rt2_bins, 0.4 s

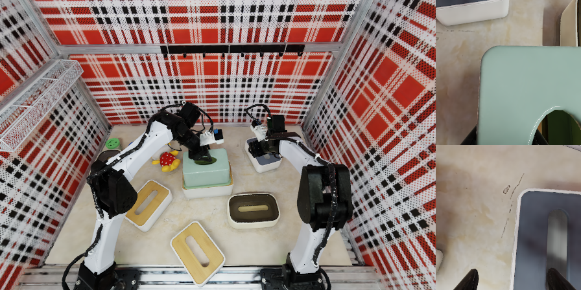R 484 -238 126, 53 25 -81, 40 -91 -2, 63. L 407 -28 178, 3 -56 -83, -100 -9 2, 37. Camera -53 -65 795, 64 0 -77, -1 -100 -1

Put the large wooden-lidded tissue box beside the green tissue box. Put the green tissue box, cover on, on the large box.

0 130 127 126 128 128 122 85 128 128 128 128 128 128 255
